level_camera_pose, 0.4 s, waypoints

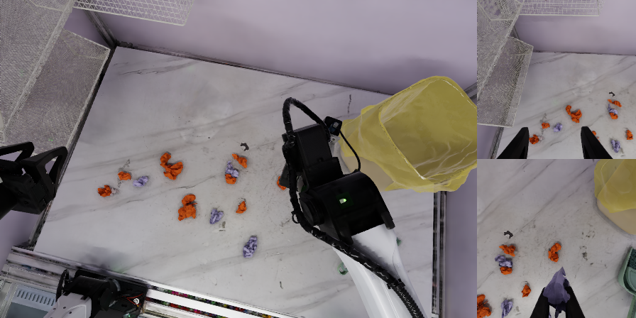R 142 550 125, 13 91 40, 93 2 -36, 14. L -303 381 114, 13 59 79, 99 1 -16, 46. Camera 770, 0 97 26, 100 0 0
R536638281513591540593502464014 L424595279513559579599501484046

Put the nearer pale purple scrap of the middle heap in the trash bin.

R573616287517581555595501470009 L424595278513559579599501484047
